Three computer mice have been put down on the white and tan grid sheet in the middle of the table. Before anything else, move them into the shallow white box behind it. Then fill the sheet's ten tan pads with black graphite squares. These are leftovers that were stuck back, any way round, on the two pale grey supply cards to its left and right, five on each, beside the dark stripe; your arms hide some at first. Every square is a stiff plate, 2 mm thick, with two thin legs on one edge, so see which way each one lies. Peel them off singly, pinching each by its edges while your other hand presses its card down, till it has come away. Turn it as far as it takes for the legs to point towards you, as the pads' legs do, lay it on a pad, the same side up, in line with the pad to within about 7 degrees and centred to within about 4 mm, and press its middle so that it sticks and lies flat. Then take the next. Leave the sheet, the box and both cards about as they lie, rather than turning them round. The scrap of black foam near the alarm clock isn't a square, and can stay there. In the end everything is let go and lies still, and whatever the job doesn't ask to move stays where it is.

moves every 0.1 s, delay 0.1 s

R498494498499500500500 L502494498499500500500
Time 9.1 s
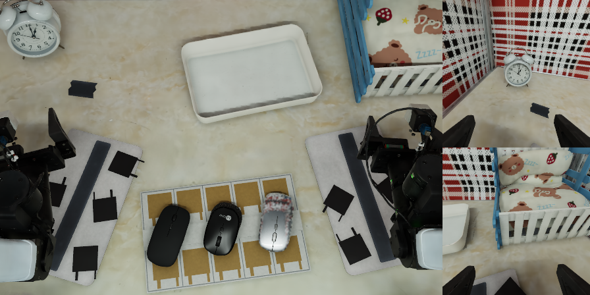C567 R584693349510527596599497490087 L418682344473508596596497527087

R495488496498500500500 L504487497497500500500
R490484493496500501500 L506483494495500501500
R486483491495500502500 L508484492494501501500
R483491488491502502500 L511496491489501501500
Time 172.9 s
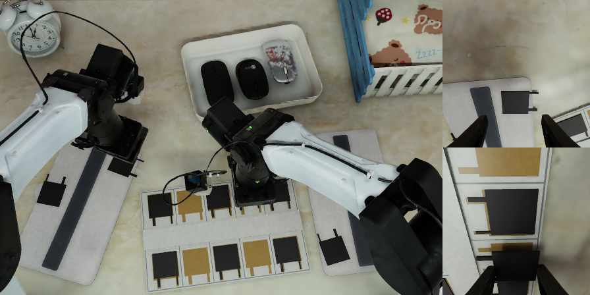C567 R517712321499600504488496599044 L455704338503599511593502463058

L500502498
R502502500499500498500 L500502498
R504504499498500498500 L500502498
R504507499497500497500 L500502499
R504510499497500497500 L500502499
R504512499497500497500 L500502499
R504513499497500497500
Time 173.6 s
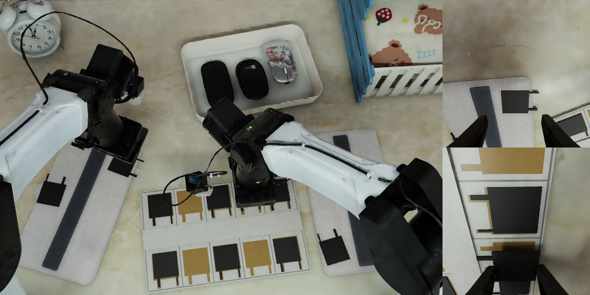C567 R518712321500600503488497599044 L455704338502599511593502463058

R504513499497500497500
R504513499497500497490
R503513499497500497504
R503513499497500497500
R503511499497500497500
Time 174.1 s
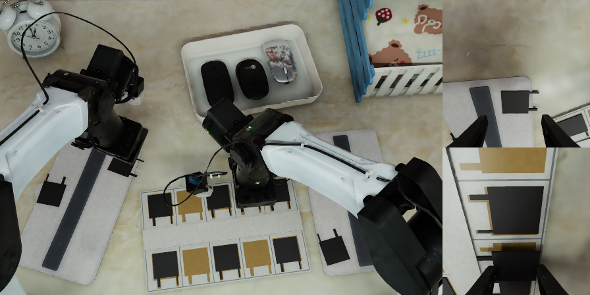C567 R518714320501600502488498599044 L455704338502599511593502463058

R502506500
hold
R499499501500500500490
hold
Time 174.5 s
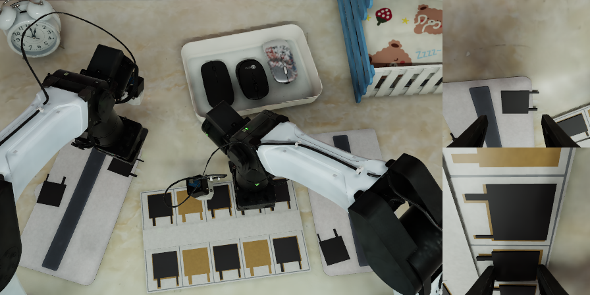C567 R519716320503600500488500599044 L455704338502599511593502463058

R500499501500500500514
R500500501500500500509
R500500500500500500505
hold
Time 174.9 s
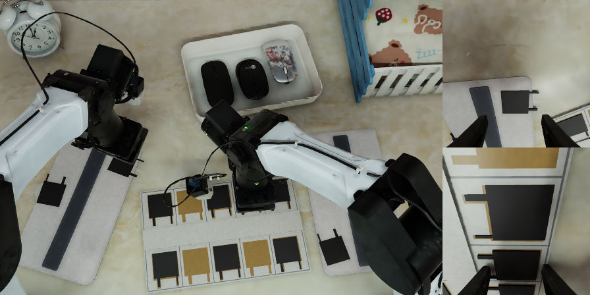C567 R518716320503600500488500599053 L455704338502599511593502463058

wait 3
R498487503503500503500
R495475505506500505500
R494469506508500507500
R494463507509500508500
R495469507508500506500
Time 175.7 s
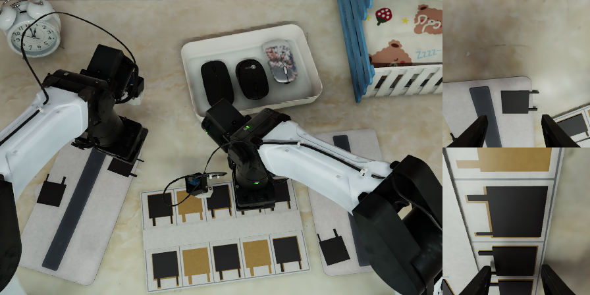C567 R518713321501600503488497599052 L455704338502599511593502463058

R497480504505500504500
R497496501501500501460
R497505499499500499460
R497508499498500498468
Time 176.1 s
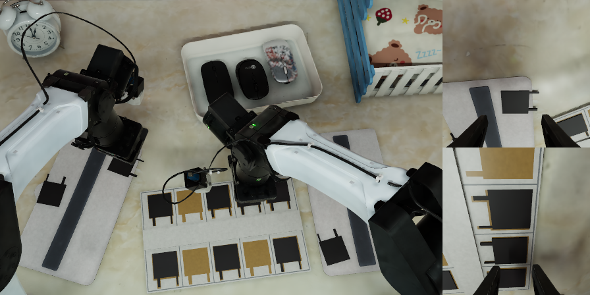C567 R517709321498600506488494599023 L455704338502599511593502463058

R499512499498501498487
R501513497497501497500
R501511497498501498500
R501513497498500498500
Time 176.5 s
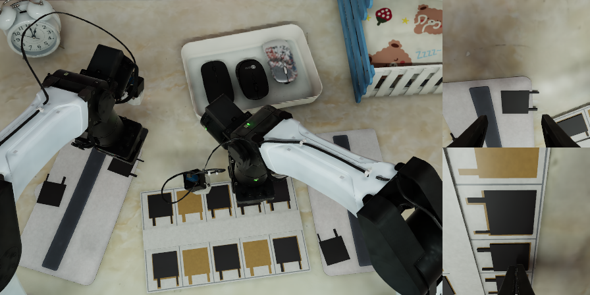C567 R517712321500600503488497599000 L455704338502599511593502463058

R501514497498500498500
R501515497498501498500
R501516497498501498500
R501512498
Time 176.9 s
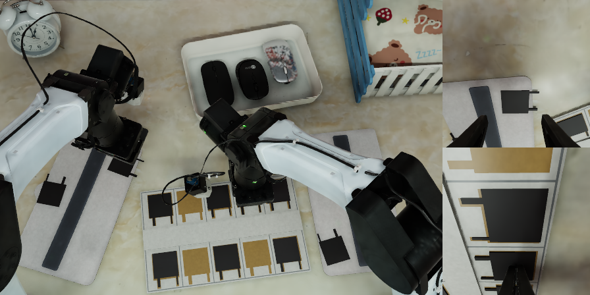C567 R518716321503600500488500599000 L455704338502599511593502463058

R501513497
R501513497
R501513497
R499499500501500501500
R496485502504500503500
R495472504506500506500 L499502499
R492460506509501508500 L498504498499499500500
R486454503510502511500 L498507498498499500500
R481453498509503512500 L498509500498499501500
R465465487507506517500 L498512500497499501500
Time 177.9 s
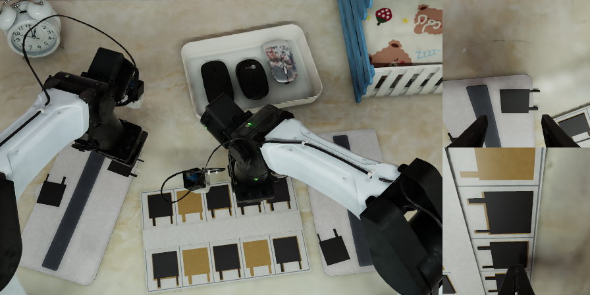C567 R516708322497600507489493599000 L455706337502600508593502463058

R452477479506509522500 L498513499497499501500
R437488470505512528500 L498512499497499501500
R426492468505515534500 L498511499497499501500
R419490471505517538500 L498510499497499501500
